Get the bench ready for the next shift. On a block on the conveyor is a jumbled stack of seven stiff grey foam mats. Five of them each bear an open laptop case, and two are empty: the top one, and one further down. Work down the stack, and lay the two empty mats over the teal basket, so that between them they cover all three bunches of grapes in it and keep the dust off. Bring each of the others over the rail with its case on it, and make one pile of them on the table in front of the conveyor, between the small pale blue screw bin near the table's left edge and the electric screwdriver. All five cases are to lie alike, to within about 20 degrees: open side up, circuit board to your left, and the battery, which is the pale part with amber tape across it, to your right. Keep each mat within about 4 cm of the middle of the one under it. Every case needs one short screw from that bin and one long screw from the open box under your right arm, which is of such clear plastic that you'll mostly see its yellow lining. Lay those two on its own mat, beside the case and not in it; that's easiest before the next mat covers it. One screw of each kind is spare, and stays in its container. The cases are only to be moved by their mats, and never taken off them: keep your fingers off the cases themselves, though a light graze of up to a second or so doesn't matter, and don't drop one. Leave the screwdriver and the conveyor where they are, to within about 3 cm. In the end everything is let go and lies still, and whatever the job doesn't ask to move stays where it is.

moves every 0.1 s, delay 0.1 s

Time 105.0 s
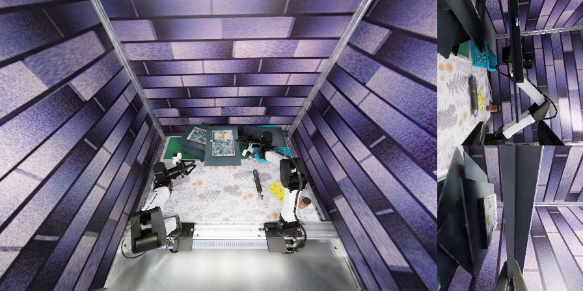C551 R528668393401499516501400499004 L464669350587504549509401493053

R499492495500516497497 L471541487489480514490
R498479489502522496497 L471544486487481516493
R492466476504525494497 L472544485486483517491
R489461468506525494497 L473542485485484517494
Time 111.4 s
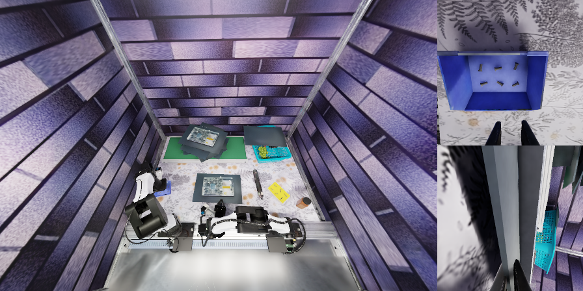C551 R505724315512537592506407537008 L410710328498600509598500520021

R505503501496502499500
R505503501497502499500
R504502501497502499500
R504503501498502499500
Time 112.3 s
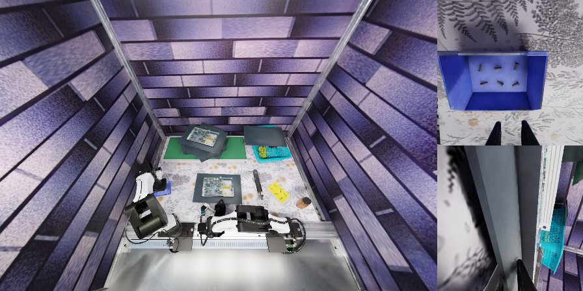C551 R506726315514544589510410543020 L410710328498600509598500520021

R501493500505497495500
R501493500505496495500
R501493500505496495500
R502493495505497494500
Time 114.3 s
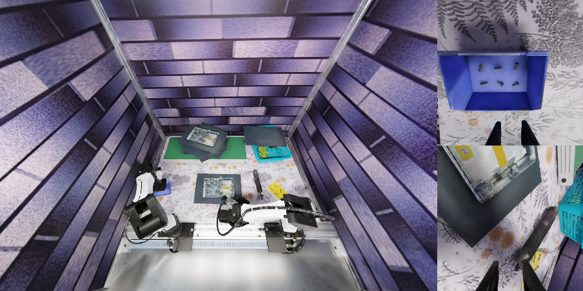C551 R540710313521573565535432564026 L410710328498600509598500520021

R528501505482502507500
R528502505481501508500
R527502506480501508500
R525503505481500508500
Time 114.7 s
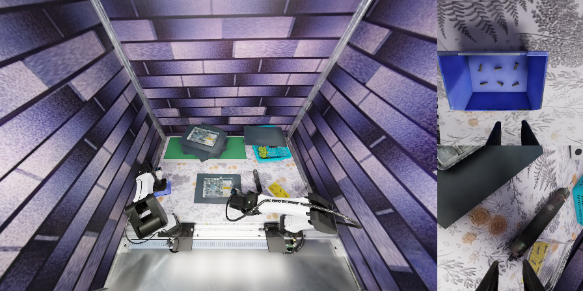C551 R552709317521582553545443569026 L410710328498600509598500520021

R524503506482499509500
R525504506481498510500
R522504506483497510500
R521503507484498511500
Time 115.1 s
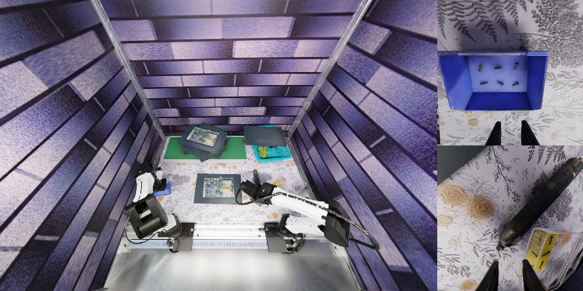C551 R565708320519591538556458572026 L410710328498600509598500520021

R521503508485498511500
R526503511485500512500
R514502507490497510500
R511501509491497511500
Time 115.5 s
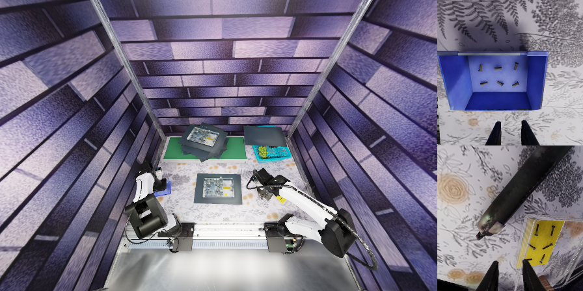C551 R580709324516596521568474569026 L410710328498600509598500520021

R513500512491497511500
R523500518490502512500
R515499517493500510500
R509501516495497510500
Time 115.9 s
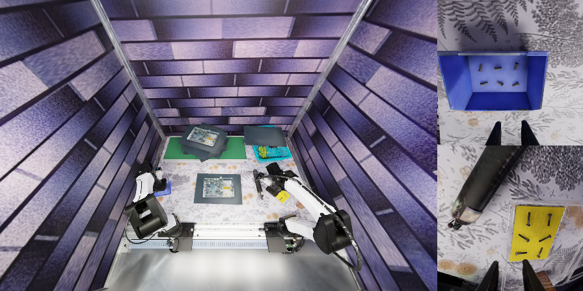C551 R588710325512599511573484566026 L410710328498600509598500520021

R506502514496496510500
R508503515496497510500
R507503515498498508500
R503502514499497508500
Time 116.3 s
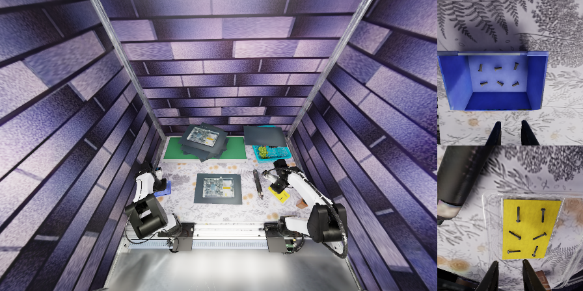C551 R594712327507600504576492564026 L410710328498600509598500520021

R500500514500497507500
R500500515501497507500
R499500514501497507500
R500500513501498507500
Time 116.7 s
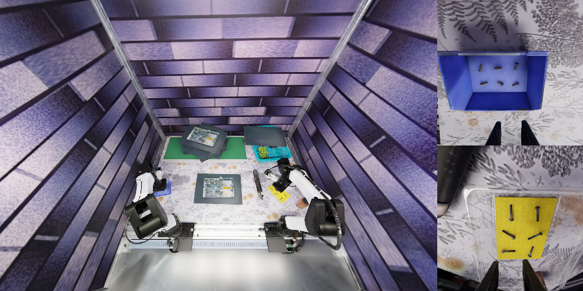C551 R597713328505600500577496563026 L410710328498600509598500520021

R500500513501498507500
R499500513501498506500
R496499512502497506500
R493499511502496505500
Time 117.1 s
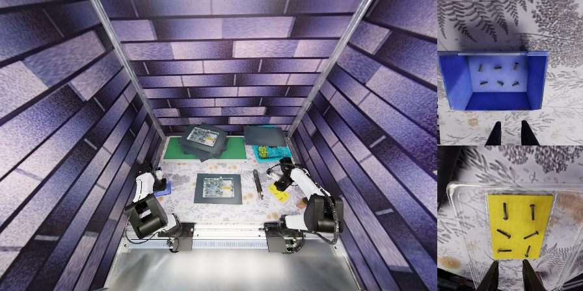C551 R599714329504600499578498562026 L410710328498600509598500520021

R493498510502496505500
R493498510503497505500
R493498510503497505500
R494499509502498505500
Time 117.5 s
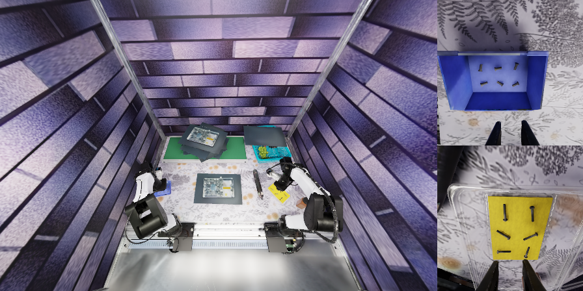C551 R598713330503600499578499563026 L410710328498600509598500520021

R496500507502498503500
R498500505
R499500503
hold
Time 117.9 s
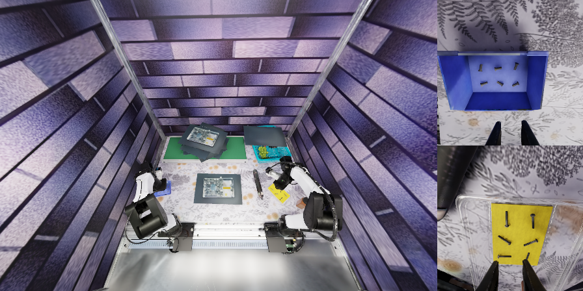C551 R597713331499600500576501565026 L410710328498600509598500520021

hold
hold
hold
hold
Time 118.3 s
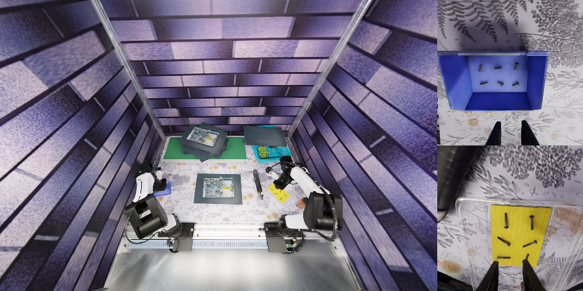C551 R597713332499600501576500565026 L410710328498600509598500520021

R499502502 L495502503501502502500
R497505505501501500500 L489503506501503504500
R494511507 L481508511501504506500
R492516508501500500500 L475511514501505507500
R491522505 L471515517501506508500
R492526503 L469518519502506509500
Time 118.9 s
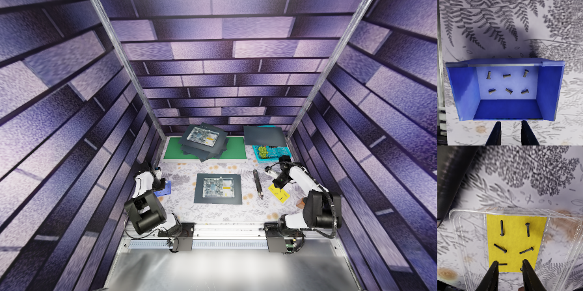C551 R596716335499600503576499566026 L404713331494600508598504517021

R494527501500501500500 L473522518503505508500
R495527501 L477525517503503506500
R496525499 L484526512502502504500
R496523498499501500500 L490528506
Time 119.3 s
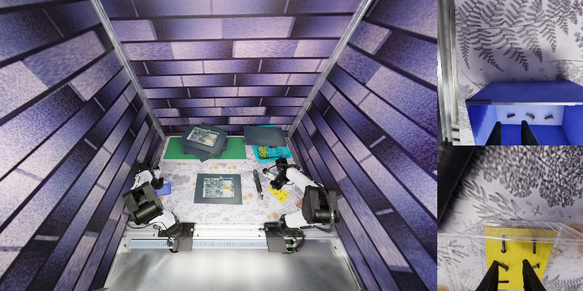C551 R595723335499600503575499566026 L398719335490599509599509515021

R497518497 L497523499499501500500
R497514495498500500500 L501518495
R497509494 L502511495
R497507494 L503508495
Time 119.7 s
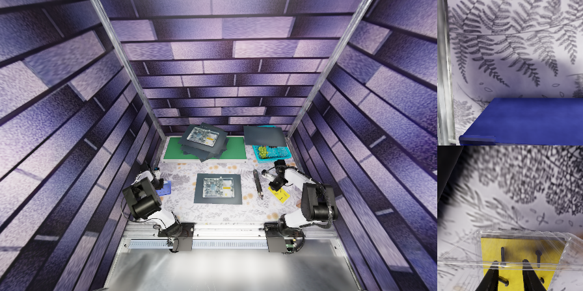C551 R595727335499600503575498566026 L396725336489599509598509515021

R497506494 L502506496
R497506493497501500500 L502505496
R498510495498501500500 L501509497
R498514497 L500512499500501500500
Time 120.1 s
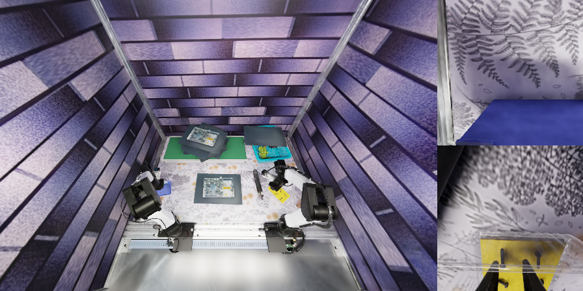C551 R595727335499600503575498566026 L396726336489599509598510514021

R498514496 L501512498499501500500
R498511495498501500500 L502510497499500499500
R498507495498501500474 L502507497499500499479
R498506494498500500474 L502507497499500499479
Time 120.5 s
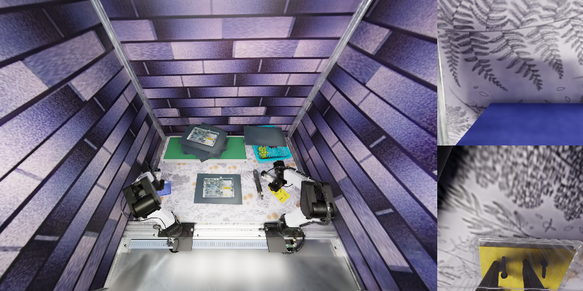C551 R594730335499600502575500566018 L396728336489599509599509514014

R500506495498501499490 L501507497499500500493
R501506495 L501506497
R501506495 L501506497
R501506495 L501506497
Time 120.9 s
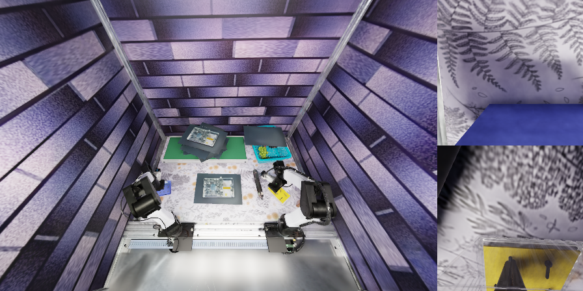C551 R594730334498600501575500566002 L396728336490599509599509514005

R501499493497500499499 L503499494498500499496
R501492490496500499499 L505493492497500499496
R501478492497500499499 L506479491497500499496
R501464493 L506465491
R501450500501500499499 L505450495
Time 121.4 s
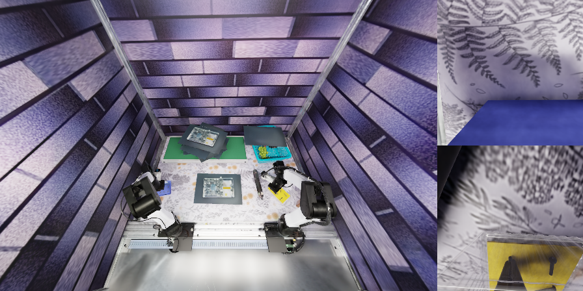C551 R594727333498600499576502565002 L398726333491599506599508514005

R501444502 L502441501502500502496
R501461497 L502456500
R501479491497500499499 L505475495
R501492488496500499499 L507490493
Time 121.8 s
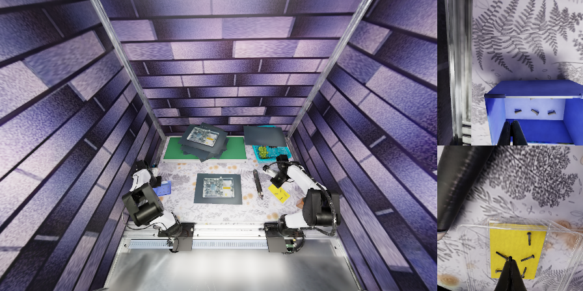C551 R594715336498600504576499566002 L396713335488599510598510514005

R501494491497500499499 L506493496
R502494494 L504493499
R502494496 L503492500
R502494498 L501492501
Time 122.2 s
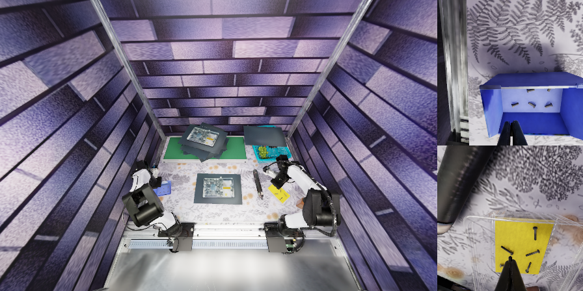C551 R593714334498600500576501566002 L398713333490599507599509514005

R501495500 L500492502
R501496501 L499494503
R501498502 L499497502
R500499502
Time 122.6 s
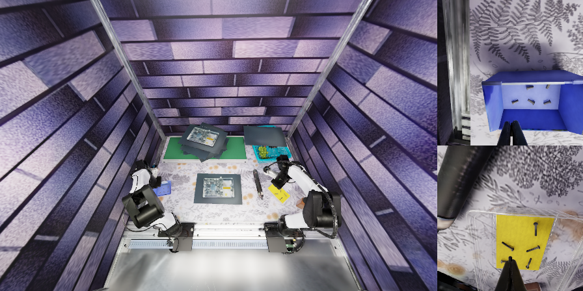C551 R594713333499600500576501566002 L398711333489599508599510514005

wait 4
R496498502500501500499 L505496498499499499496
R493495504499503500499 L511492496498499498496
R482493513500505502499 L524487495498497498496
R474494520500508503499 L535484494499496498496
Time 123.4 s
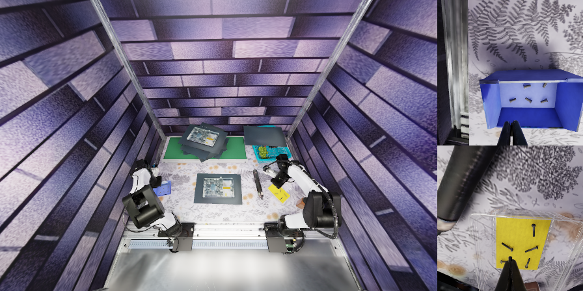C551 R592710336499600502576499565002 L400710333490599507599509514005

R477500516499507503499 L531488494499496498496
R474504516498508504499 L533493492499495497496
R470505517498509505499 L537500491498494497496
R464505522499508506499 L542502491498494497496
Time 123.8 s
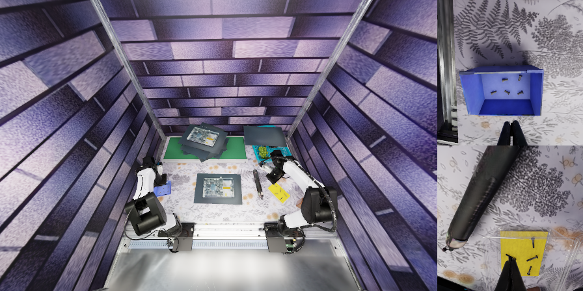C551 R585709341498600504579499562002 L409704334490599510598508515005

R460506522500508507499 L546505490498495497496
R460508522500509507499 L544508490498494497496
R458508523500509506499 L544510490497494497496
R469508517500507505499 L530510490497494498496
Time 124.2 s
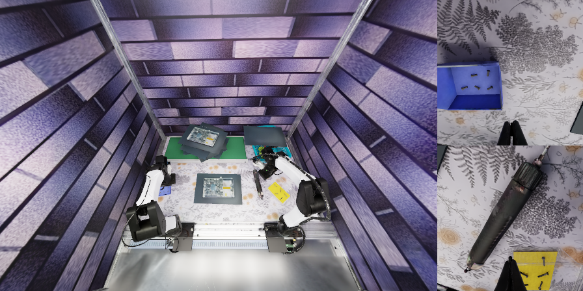C551 R573710348495600504582502557002 L427704334493599512599505515005

R468509516500507505499 L528512491498493498496
R466510514500507506499 L530514492498493498496
R459512517500507506499 L539517493499495498496
R466512513500506505499 L530514495499496498496
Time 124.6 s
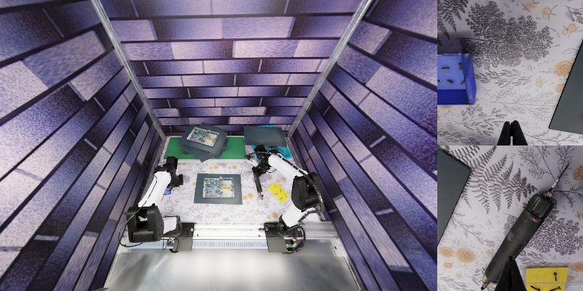C551 R564711352492600505584504554002 L436705333495599511599503517005

R466514511500506505499 L527517496500496499496
R464516510501507506499 L528519497500496499496
R456518510501506506499 L536523496500499499496
R461517509501505506499 L530521496
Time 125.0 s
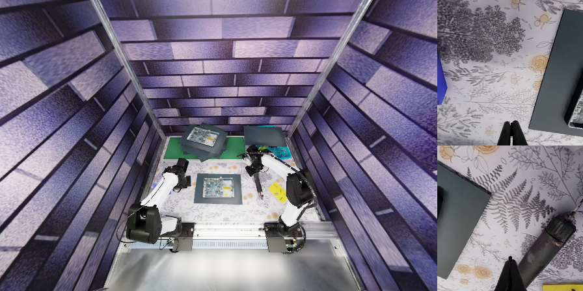C551 R554713355490599506586506551002 L448708332497599512599501516005

R464519506501505506499 L526526496499498499496
R469522503501506506499 L524530496
R470524500500505505499 L524532495498498500496
R472526497499504504499 L523529496498499500496
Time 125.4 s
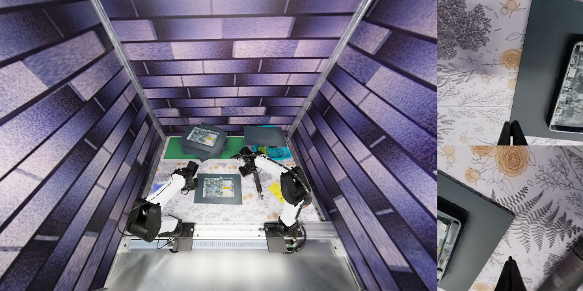C551 R543717356486599509587508548002 L458714331499599512599499513005

R481524496498503503499 L514522498
R489524496498503502499 L508521498
R493524496498503502499 L504522496
R495525495498502501499 L502523495497499502496
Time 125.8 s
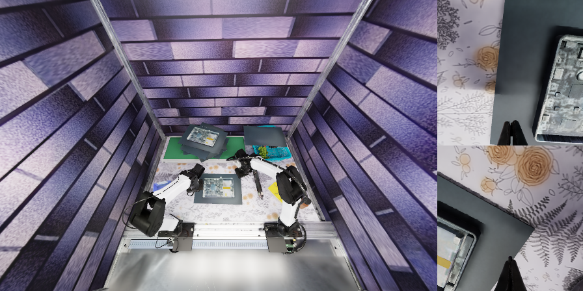C551 R538721355484598510588510546002 L465719331501599512599498514005

R495525494497501501499 L501522494497500502496
R495523495 L500519495498500502496
R495521495 L500518494
R495521495 L499518493497500502496
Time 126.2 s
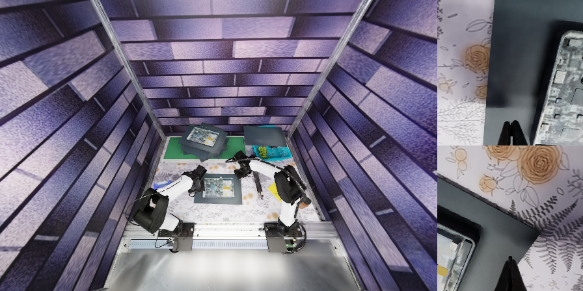C551 R537724354484598510588510545002 L466723331501599512599498513005

R496521494 L499519493497500502496
R497520494 L498517493497500503496
R498518495 L497515493497500502496
R498515496 L496512494497500502496
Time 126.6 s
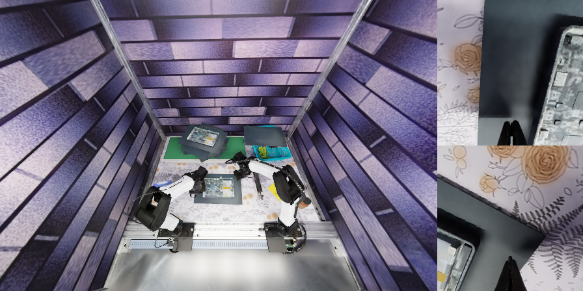C551 R536726354484598510588510545002 L468725331501599511599498513005

R498514496 L494511494497500503496
R499514495 L494511493497500503496
R499514495 L494511493497500503496
R499513496 L494509494498500502496
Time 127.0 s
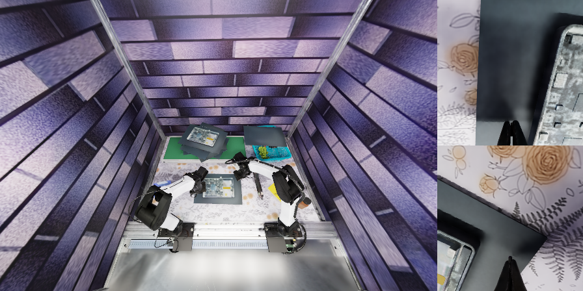C551 R536727353483598510589511545002 L468726330501599511599498513005

R499507498 L496505497
R499502500 L498501499
hold
hold
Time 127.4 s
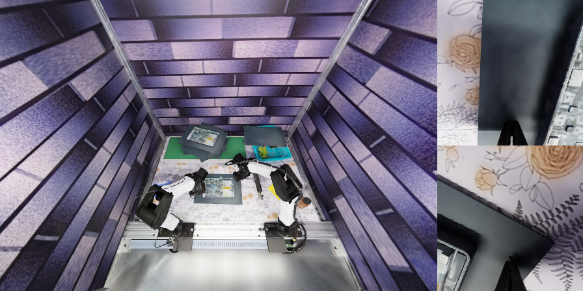C551 R536729353483598508589512545002 L467728329499600509599499513005

hold
hold
R500499500500501500516 L499500500500500501514
R500499500500501500516 L499500500500500501513
R500499500500500500512 L499500500500500501510
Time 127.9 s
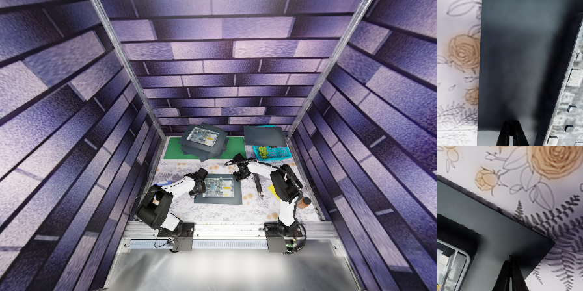C551 R536730353483598508589512545010 L468728329500600509599499512011

L495500500
L495500500
L496500500
R502495498 L494496498498499502500
R503491496499500499500 L493491495497499503500
R499481498497501503500 L487481493497501503500
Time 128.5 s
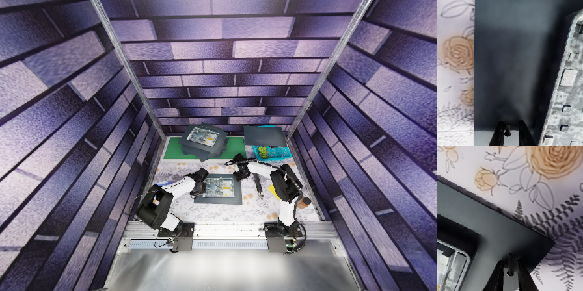C551 R536730352483598508589512544016 L467728329499600509599500512017

R496470500496501507500 L488470493497504500500
R488459511497503516500 L479459499500508496500
R483452520499505523500 L472454503502511494500
R486456524499507524500 L467461502502512494500
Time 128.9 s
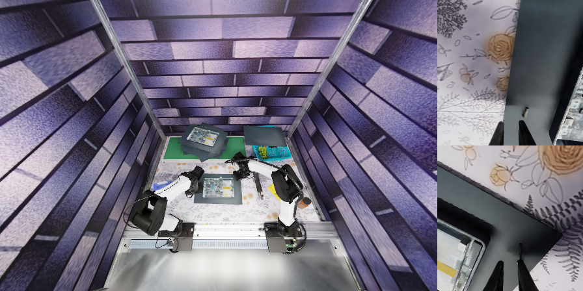C551 R533723353474597503588522542016 L457719329496599510599503513017

R488462523499507523500 L469468499501513493500
R488467520498506521500 L473474499501514493500
R487469521499505521500 L474478502502514492500
R487469524499505521500 L474479506505514492500
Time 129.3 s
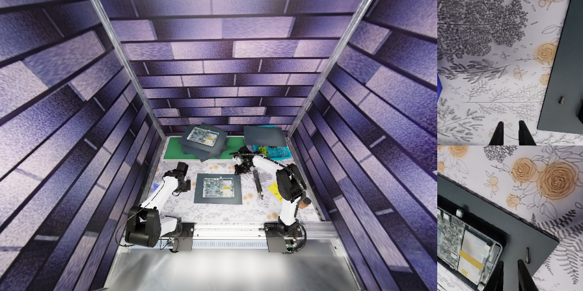C551 R530716358457590502585540535016 L442712328496599510600503509017

R488471525500506521500 L473480509506513491500
R490478520500504516500 L486483509506512492500
R491482520499504515506 L486485511508512493500
R491481522499504516506 L482487512508511493500
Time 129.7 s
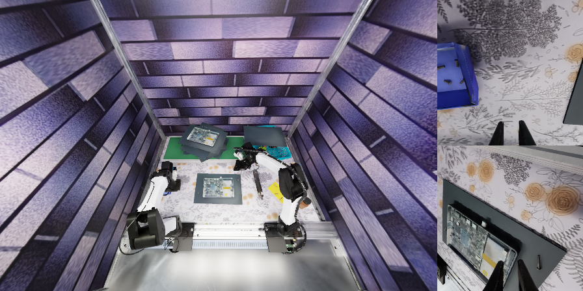C551 R528711362445583503580552530018 L431709328499599511600500506017

R491480526499505518500 L472488514509509493500
R493483522500504515500 L479488515509509494500
R493483522500504515500 L481493517509510494500
R492481523500504516500 L478497518510509495500
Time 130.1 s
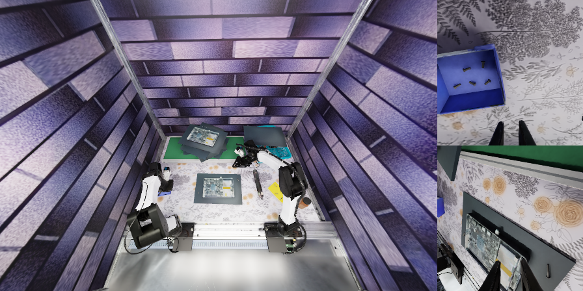C551 R527707367435576504574563525022 L421708328501599513600499504017

R492480527499505518500 L469499521511507495500
R494482525500505515500 L475497522512507497500
R493478529500505519505 L481497519510504496500
R491473533499506523505 L486498515508500495500
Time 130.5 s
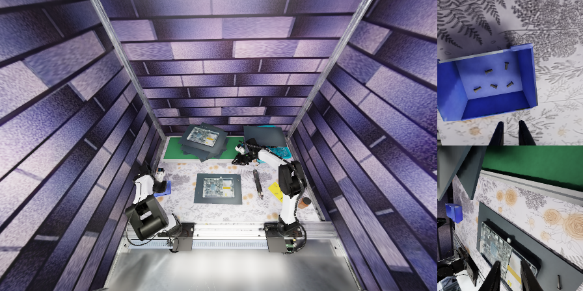C551 R525704371426567506566572519023 L411711327503599513600496503017

R491468539499507527506 L491496514507500495500
R492465541499508529500 L497494516508501496500
R493462541500508529500 L503491518509503497500
R493459540500507530500 L503490518509503497500
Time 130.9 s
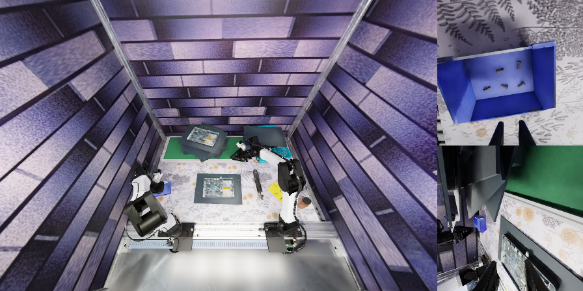C551 R522697382412547512548587509030 L407713327504599512600495506017

R495462537500507529500 L504490518509503497500
R497468533499506528500 L504490518509503497500
R496474529498506525500 L504492515508502497500
R495476526499505523500 L504494511506502498500
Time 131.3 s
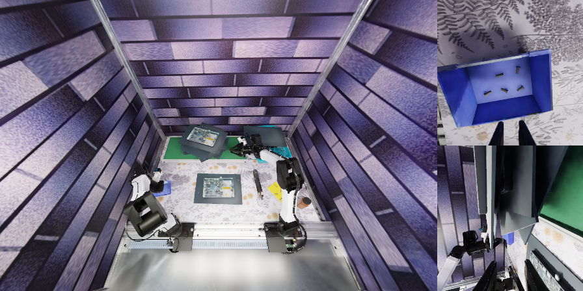C551 R520690390405527518527596503030 L407712329505599516600494504017

R497479519501504517500 L504497506503501498500
R495482514502503514500 L502498503
R493487510503502511500 L500498502
R492492509503502509500
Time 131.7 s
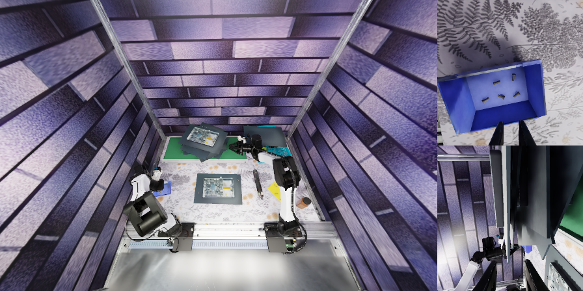C551 R518687395403512522512599498030 L407711331507598520600492503017

R493497508503502507500
R492498507503502506500
R492498507503503506500 L500501498
R492498508503504506500
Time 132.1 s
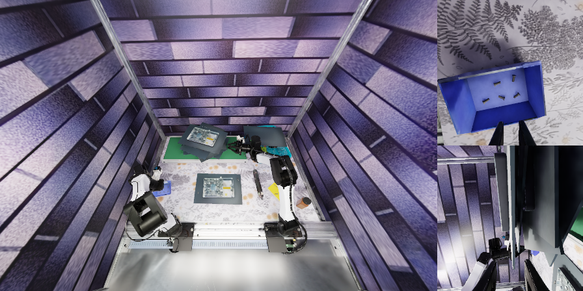C551 R516687396403506522506600496030 L407710331507598520600492503017

R495498508504504505500
R498497507504503503500
R501496507504503502500
R502497507504503501500
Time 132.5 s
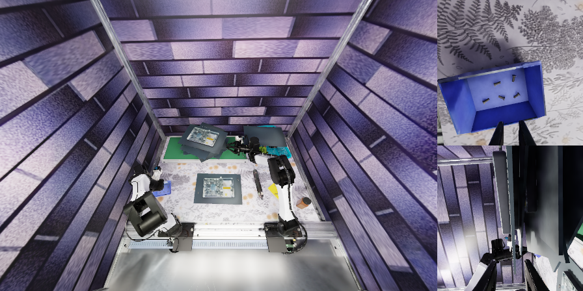C551 R514687397403503522502600495030 L407710331507598520600492503017

R501497507504503501500
R502497507505503501500
R502497506504503501500
R501498505503502501500
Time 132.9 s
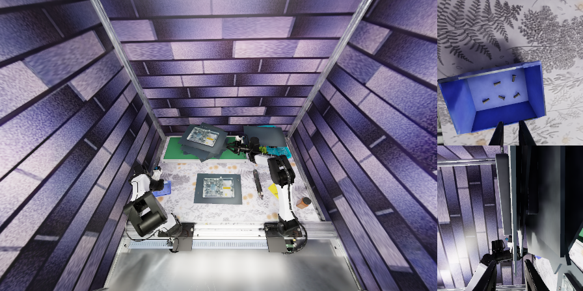C551 R514687398403502524502600497030 L407710331507598520600492503017

R501498503
R500498502
R500498501
hold
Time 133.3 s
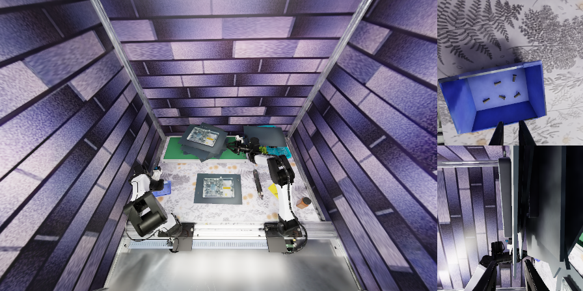C551 R514687398403501525501600499030 L407710331507598520600492503017

hold
R494499503500503500500
R487499505500506500500
R478500502500506500500
R471500498500506500500
